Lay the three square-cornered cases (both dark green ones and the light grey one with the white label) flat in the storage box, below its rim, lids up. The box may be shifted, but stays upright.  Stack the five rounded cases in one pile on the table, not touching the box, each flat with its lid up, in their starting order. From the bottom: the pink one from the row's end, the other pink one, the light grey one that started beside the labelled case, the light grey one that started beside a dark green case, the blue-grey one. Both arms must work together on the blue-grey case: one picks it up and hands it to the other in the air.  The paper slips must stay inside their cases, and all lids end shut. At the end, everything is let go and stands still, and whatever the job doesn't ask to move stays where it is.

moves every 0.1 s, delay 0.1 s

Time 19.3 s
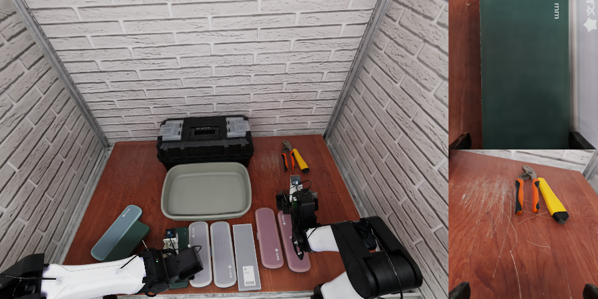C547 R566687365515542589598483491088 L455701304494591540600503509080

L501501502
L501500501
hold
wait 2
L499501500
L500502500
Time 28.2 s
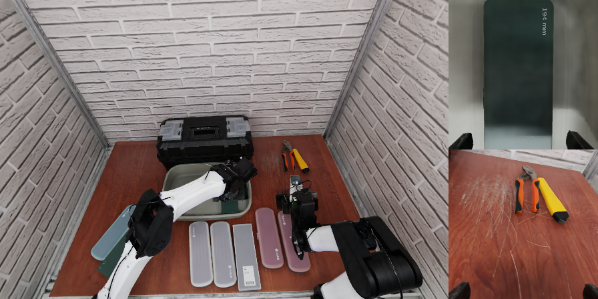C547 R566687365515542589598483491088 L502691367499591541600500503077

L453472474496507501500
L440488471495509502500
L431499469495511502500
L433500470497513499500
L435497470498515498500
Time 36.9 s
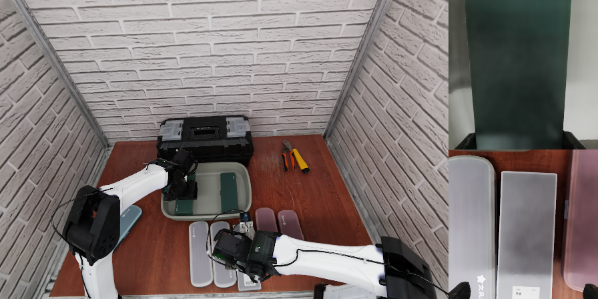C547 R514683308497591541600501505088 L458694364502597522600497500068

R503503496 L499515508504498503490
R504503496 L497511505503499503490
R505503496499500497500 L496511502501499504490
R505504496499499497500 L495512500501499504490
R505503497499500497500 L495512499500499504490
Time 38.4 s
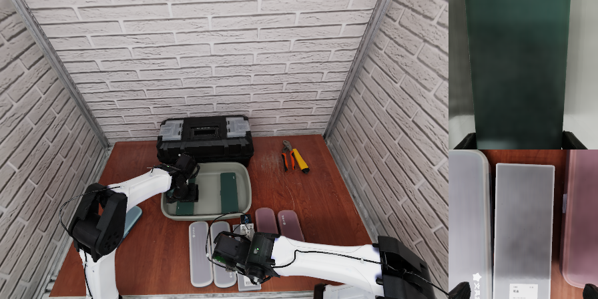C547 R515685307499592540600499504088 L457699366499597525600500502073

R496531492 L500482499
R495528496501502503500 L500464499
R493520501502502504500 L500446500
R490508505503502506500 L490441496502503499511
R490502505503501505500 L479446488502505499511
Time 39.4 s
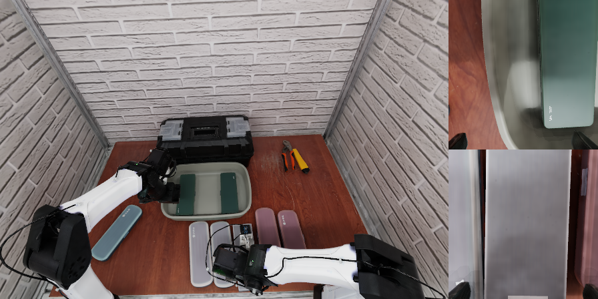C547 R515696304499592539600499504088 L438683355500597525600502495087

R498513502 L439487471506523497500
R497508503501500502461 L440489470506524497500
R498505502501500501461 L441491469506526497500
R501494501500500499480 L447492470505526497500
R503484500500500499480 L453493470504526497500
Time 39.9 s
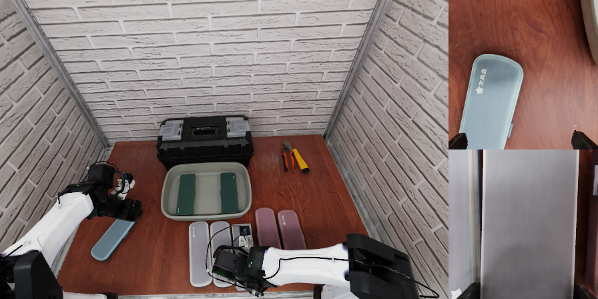C547 R514699304498592540600501503070 L408680342504596529598502480087

R502462500500500499480 L467502474503524496500
R500440500 L477510478503522496500
R497439500 L493516485503518495500
R501451499 L503517493503514496500
R509475497 L507510501503510496500
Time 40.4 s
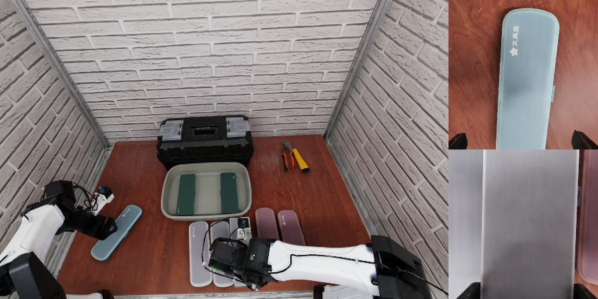C547 R511684305495591541600504503070 L393684331510595528593501463087

R511488498500500496490 L506503504504506496500
R506491499 L504498506504504496500
R501490501 L505497504504503496500
R499490502 L505497503503502496500
R498490503502500503490 L505498502503502496500
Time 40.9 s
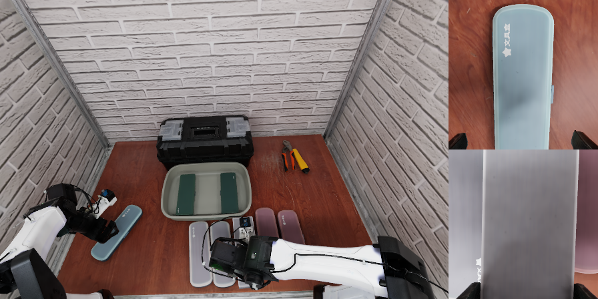C547 R514682303500592539600498504070 L393686332512595529591501457087

R497490503502500503490 L504498501502501497500
R497493503 L503499501
R498496503
R500499502
hold
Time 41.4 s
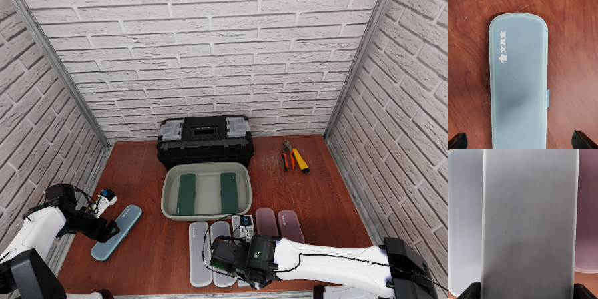C547 R514680304498592540600501504070 L394685332515594531590500456087

hold
hold
R496500509
R492499516
R480499537
R469501554500500499490
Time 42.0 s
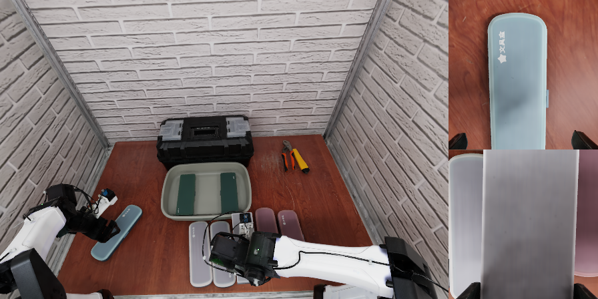C547 R513679307498591541600501503070 L394686332516594531590499456087

R459503568
R454504571499497501490
R453503572499496502490
R453504572498495502490
R454505571498495502490
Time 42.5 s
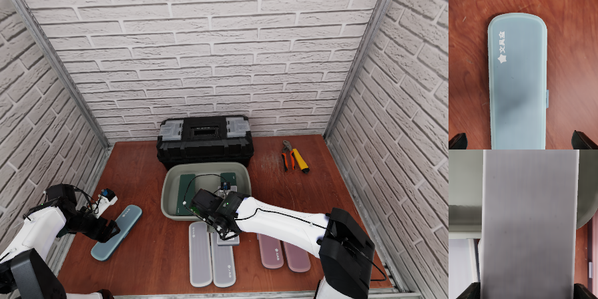C547 R498677335502590543600499498070 L394686332516594531590499456087

R456507570497495501490
R463511558496496499490
R470515548495496498490
R481531530494496498490
R488546518493497498490
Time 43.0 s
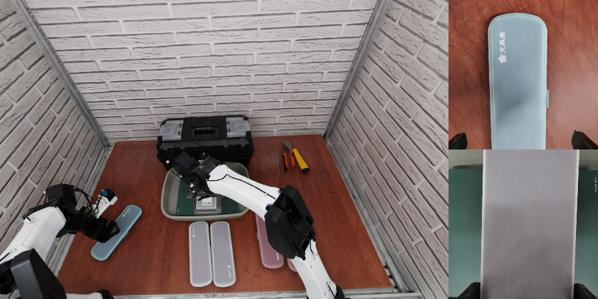C547 R480676364498589546600503499070 L394685332515594531590500456087

R495560505493497498490
R494565503495497499490
R494556501497498501490
R493547502498498502490
R492532502498499503490
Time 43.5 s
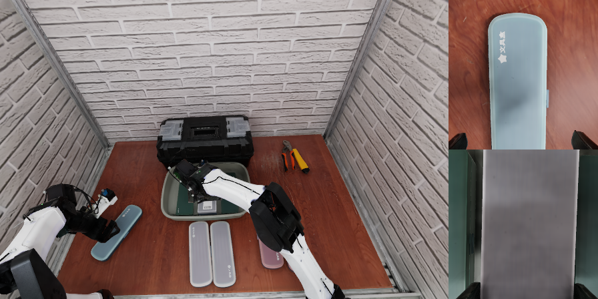C547 R480691366502591542600497500070 L394685332515594531590500456087

R493523502498499503490
R494520501498499503490
R496520499497499502490
R497521498496499501490
R498521497496498501490
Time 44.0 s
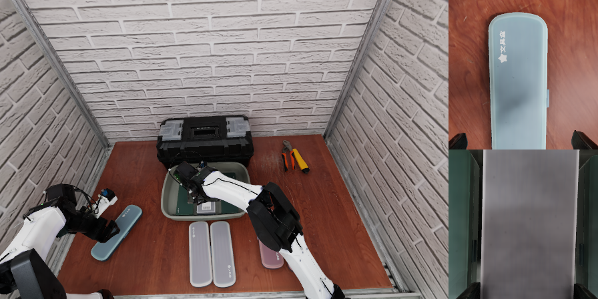C547 R479693367500590544600500500070 L394686332515594531590500456087

R499519497496499500490
R500514498
R499505500
hold
hold
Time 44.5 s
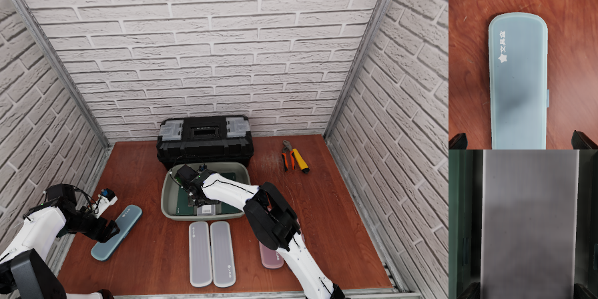C547 R478698366500592540600500501070 L394686332515594531590500456087

hold
hold
R500499500500500500514
R500499500500500500509
R500499500500500500507
hold
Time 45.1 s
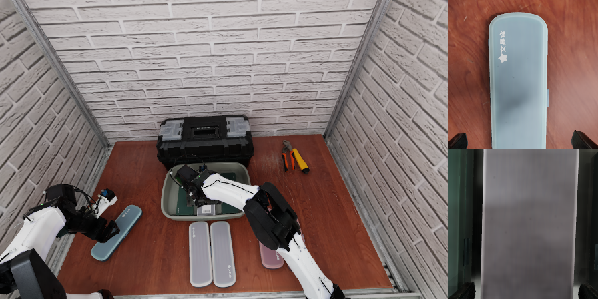C547 R478698366499592540600500501079 L394686332515594531590500456087

hold
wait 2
R500489500
R500479500
R501461499
R503448497
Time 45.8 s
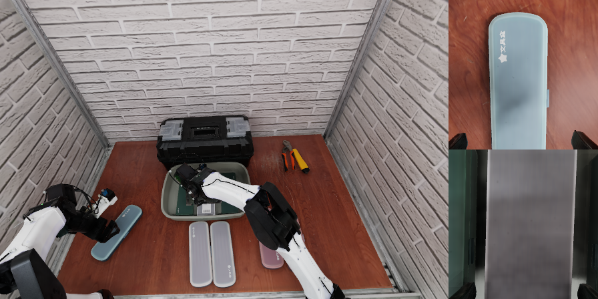C547 R478696367499591540600500501079 L394686332515594531590500456087

R515452484498500500509
R526460471496500499509
R544472451492500499506
R552479441491500500500
R558484433490500501500
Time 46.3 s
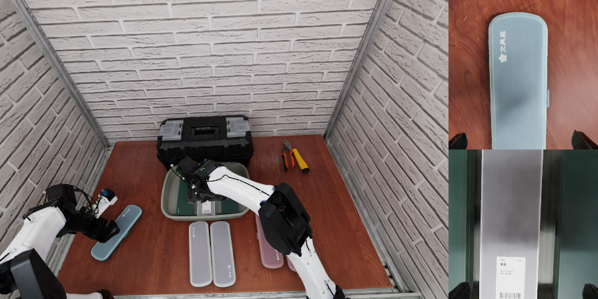C547 R486684358500593536600499502087 L394686332515594531590500456087

R556486433491501502500
R555487434491501503500
R554489433491502503500
R556491431490502503500
R558494429488502502500
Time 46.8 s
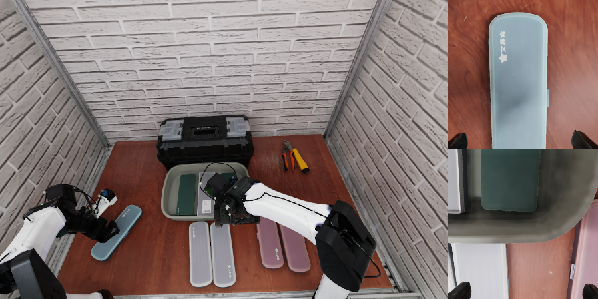C547 R510680333501597524600498503087 L394686332515594531590500456087

R558495430488502501500
R556497432488502500500
R548505441489501499500
R541512450490501499500
R527521466491501498500
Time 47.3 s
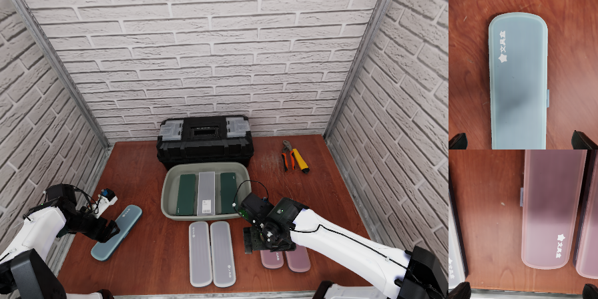C547 R531679310498599513600501501087 L394686332515594531590500456087

R516524478494501499500
R508517488496500499500
R504509494
R501502497
R501502497
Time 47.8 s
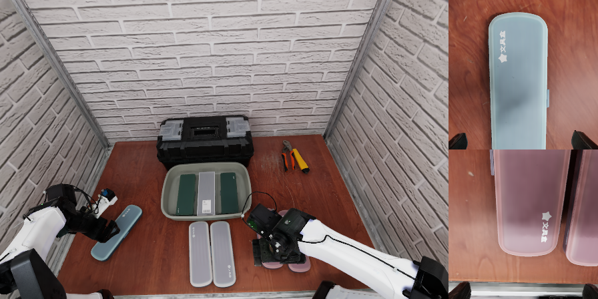C547 R536685304501600507600499500087 L394686332515594531590500456087

R502502496
R503502496
R503502495
R502501496
R501500498
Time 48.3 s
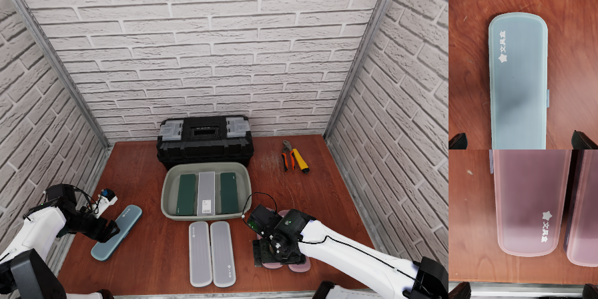C547 R536685303501600507600499500087 L394686332515594531590500456087

hold
hold
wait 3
R500506509
R500512519
R500523533
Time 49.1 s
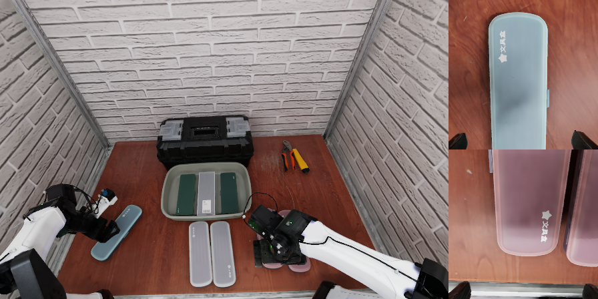C547 R537686304500600507600500500087 L394686332515594531590500456087

R499532544
R497532536
R495529526503497502500
R493517515504496503500
R494509510503498503500
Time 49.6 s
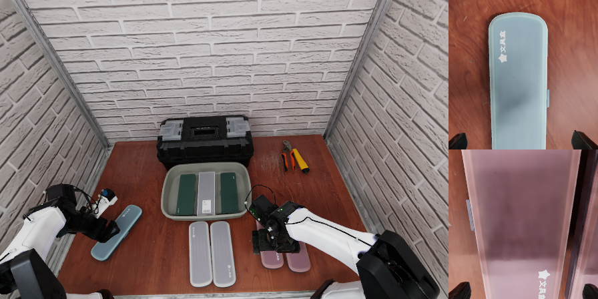C547 R537697314502600505600498498087 L394686332515594531590500456087

R495504508502498502500
R498503505
R499509503
R500515502
R500518501
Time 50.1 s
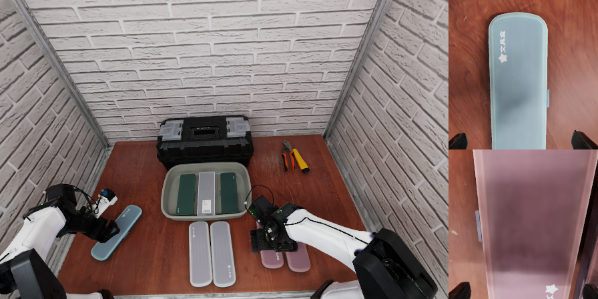C547 R536699316499600507600501500087 L394686332515594531590500456087

R500518502
R499512504501500500466
R498507504501500501466
R498503504501500501480
R498503504501500500479
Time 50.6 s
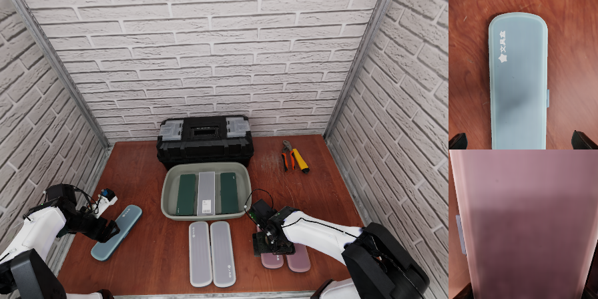C547 R537703315500600506600500500074 L394686332515594531590500456087

R498503504501500500479
R498492504
R498482504
R499474504
R498467504
R500473502
R502481499
R503489497
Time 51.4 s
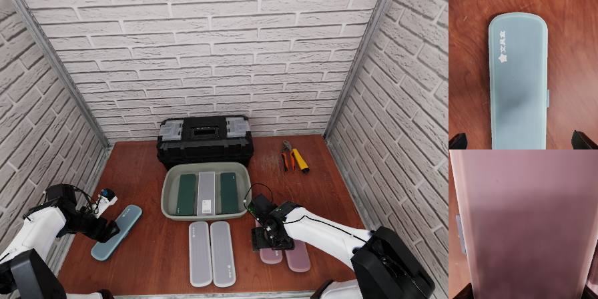C547 R535697317499600508600501500074 L394686332515594531590500456087

R502491498
R501490500
R500490501
R500491502
R499494502
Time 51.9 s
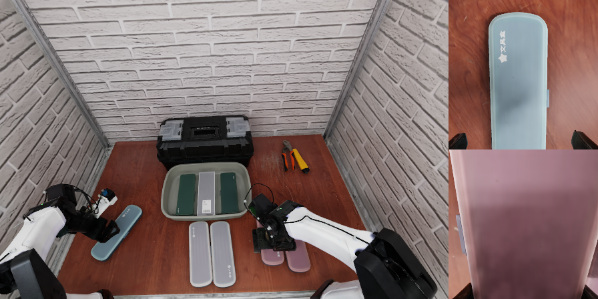C547 R536696316500600507600500500074 L394686332515594531590500456087

R500497501
hold
hold
hold
hold
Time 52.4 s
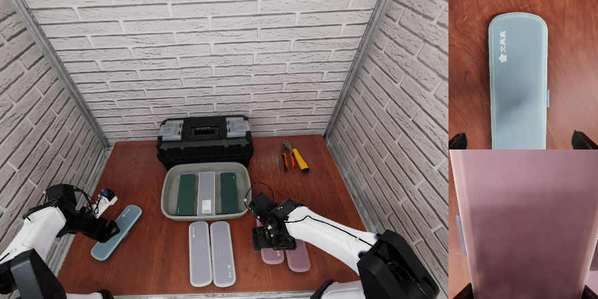C547 R536695316500600507600500500074 L394686332515594531590500456087

R509500500
R518500498
R538500493
R556503484
R556508479496497498490
R546511479495494499490
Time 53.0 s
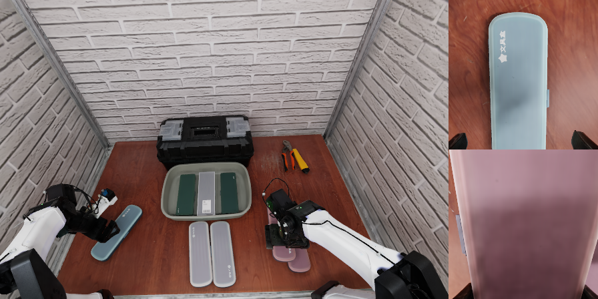C547 R549692317499599511600501495074 L394686332515594531590500456087

R525518484495492500490
R512523487495492501490
R502519491496493502490
R498513496498495502490
R497509499499498502490
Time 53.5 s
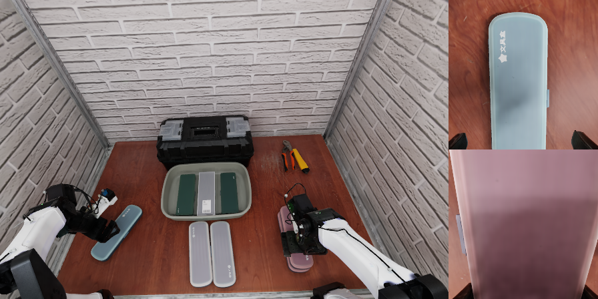C547 R559696313502600508600498499074 L394686332515594531590500456087

R497509498
R497509496498499502490
R497509495497499502490
R497508496498499502490
R498505497
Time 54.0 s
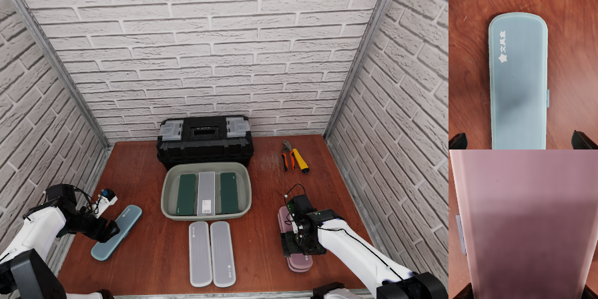C547 R559697313501600507600499501074 L394686332515594531590500456087

R499502499
hold
hold
hold
R500500500500500500515
R500500500500500500515
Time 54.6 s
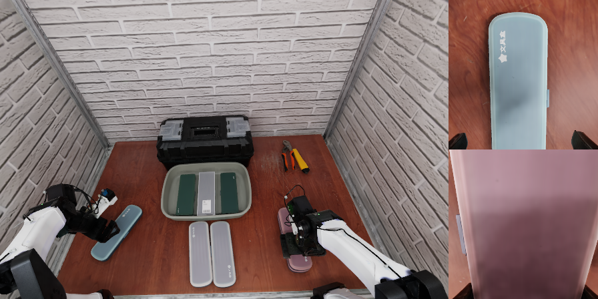C547 R558698312500600507600500501075 L394686332515594531590500456087

R500500500500501500512
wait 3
R501491499
R501481499
R499463500
R498447501
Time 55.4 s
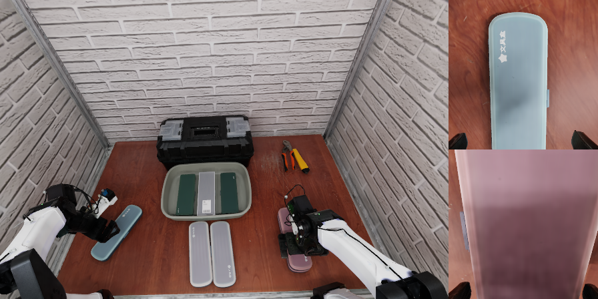C547 R558696312499600507600500501087 L394686332515594531590500456087

R486450496
R476461486497499499500
R457479474495499499500
R446488471496501498500
R434491471497503498500
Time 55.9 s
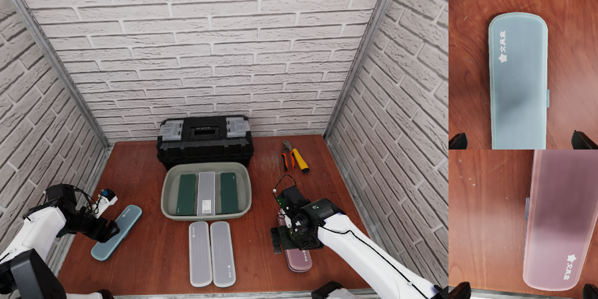C547 R547681310497600508600503508087 L394686332515594531590500456087

R429492474499507498500
R426491478501509499500
R424491479503510499500
R426492483504510500500
R428492485504509501500
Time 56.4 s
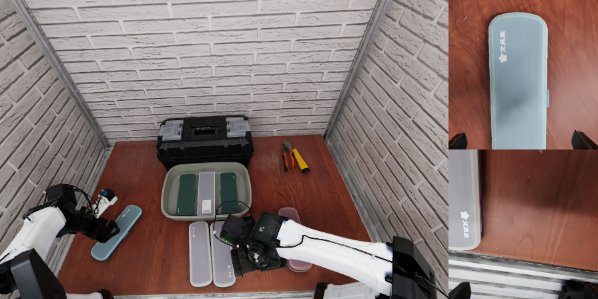C547 R517680296500600503599500514087 L394686332515594531590500456087

R442500489504508501500
R454507492504506501500
R473515497504505500500
R484517501504504500500
R491511504504503501500
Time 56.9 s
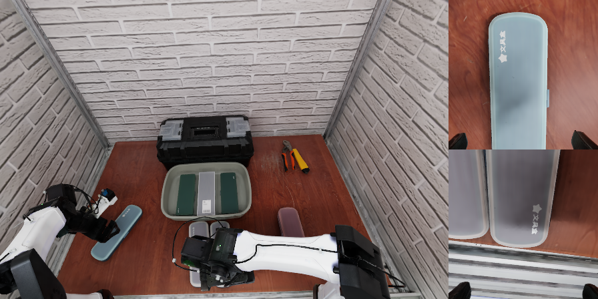C547 R498683290499600504600500509087 L394686332515594531590500456087

R496507503503501500500
R498505502503500499500
R499503502503500498500
R500503502503500498500
R501503502503500497500
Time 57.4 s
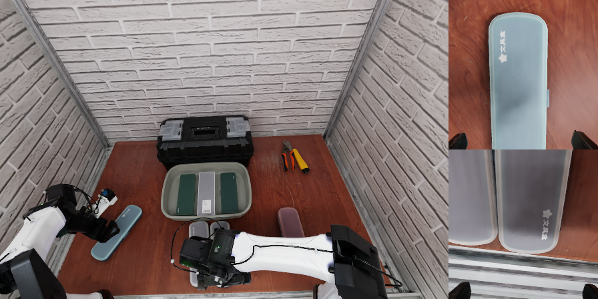C547 R496684291497600505600503508087 L394686332515594531590500456087

R501503501502500498500
hold
hold
hold
hold
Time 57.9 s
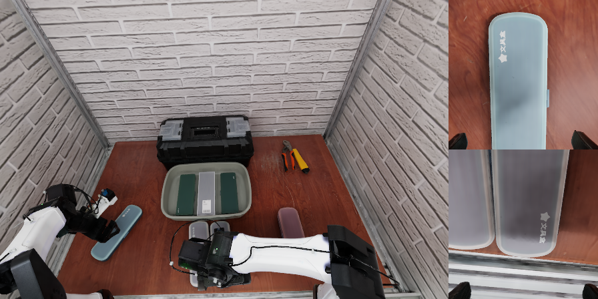C547 R496685291499600507600501508087 L394686332515594531590500456087

hold
R501506498
R501513497
R503527495
R502537495
R500534496
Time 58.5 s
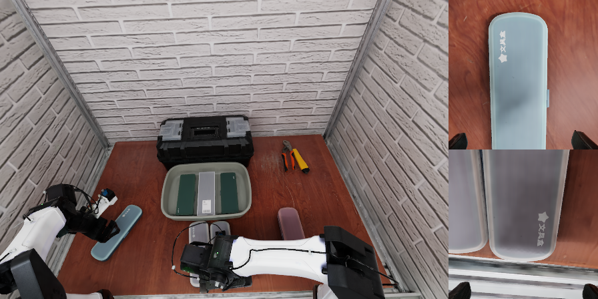C547 R498690290500600507600499508087 L394686332515594531590500456087

R495525499
R491511502501501504500
R491504502501501503500
R495501501
R498500500
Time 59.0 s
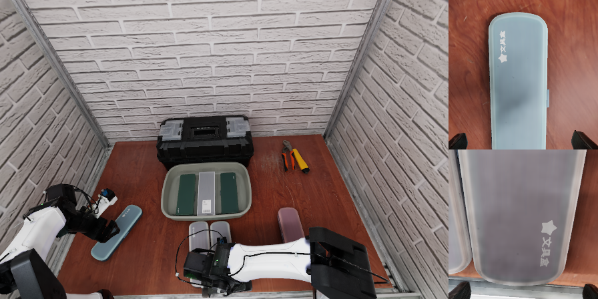C547 R498698289500600508600499507087 L394686332515594531590500456087

R498504500
R498508501
R499512500
R501514500
R507511501
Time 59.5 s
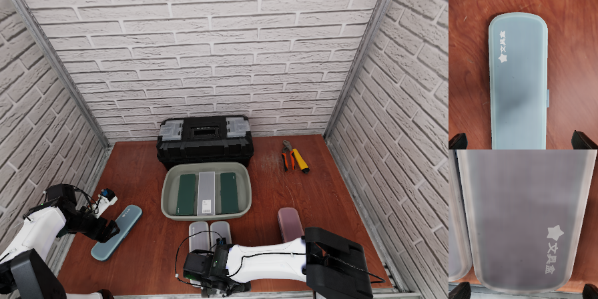C547 R497701289500600508600500507087 L394686332515594531590500456087

R513508502
R511504502
R505499503
R500496512
R499496520
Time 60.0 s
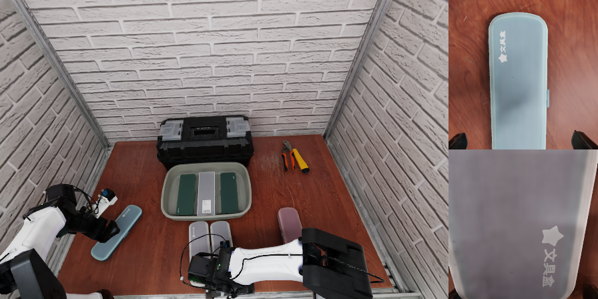C547 R500704289501600507600498507087 L394686332515594531590500456087

R497497533
R493497541
R490497538500498502500
R492498531500496502500
R495498518500496501466
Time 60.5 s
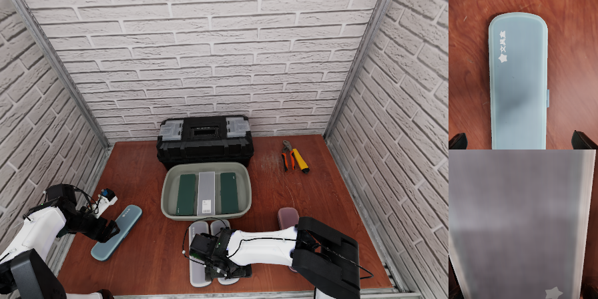C547 R499704301501600508600499504087 L394686332515594531590500456087

R496497510500496501466
R496498505500497501477
R496498505500498501477
R496498505500498501477
R496492496
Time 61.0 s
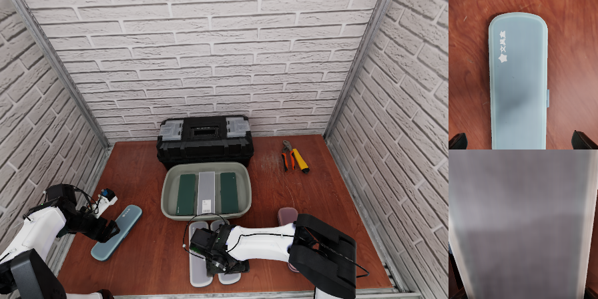C547 R499704303501600508600499506077 L394686332515594531590500456087

R498487487
R498474484
R499461482
R499455488
R500456493501502503490
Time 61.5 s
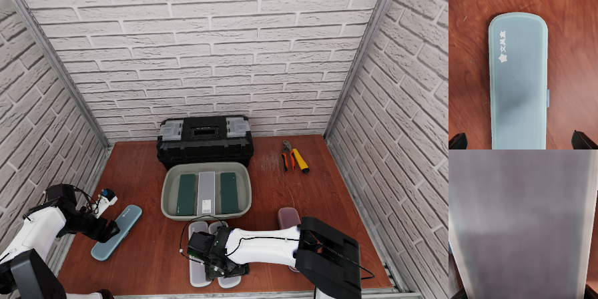C547 R498699300501600507600499509077 L394686332515594531590500456087

R504471495
R507483495
R506489495
R503490496
R501490497
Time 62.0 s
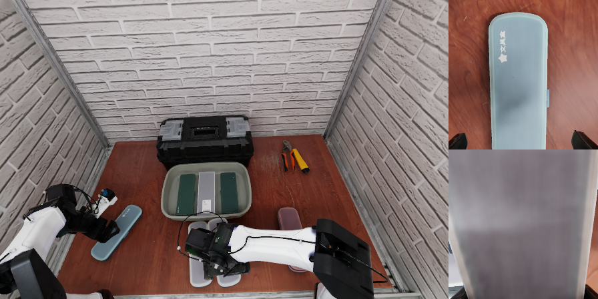C547 R498692299500600507600499509077 L394686332515594531590500456087

R500490497
R499491498
R499493499
R499497500
hold
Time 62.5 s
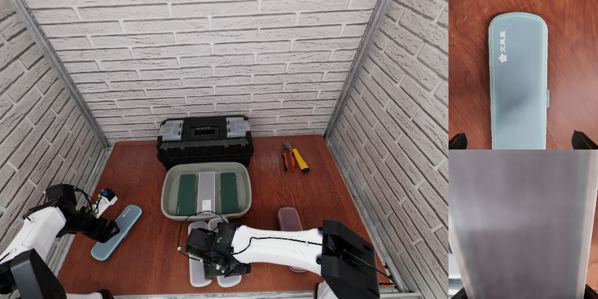C547 R499690298499600508600500508077 L394686332515594531590500456087

hold
hold
R502491501
R504482501
R519480504500502500490
R534483507
